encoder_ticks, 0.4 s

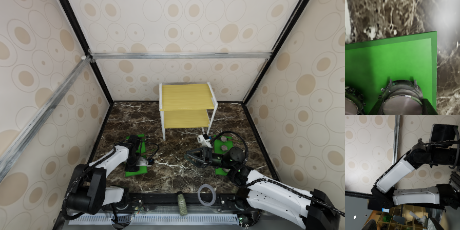R joints 47 50 20 39 -36 89, 139 -19 291, 12 98 12, 10 11 -99, 53. L joints -12 74 35 -50 0 77, 178 268 29, 0 0 -100, -100 -3 0, 39. Camera -119 53 876, 64 0 -77, 0 -100 1
2584,2616,2274,2492,1636,3059,53,1915,2896,2443,1483,2045,2923,39

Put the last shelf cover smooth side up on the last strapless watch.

2584,2616,2274,2492,1636,3059,54,1912,2887,2457,1462,2045,2920,49
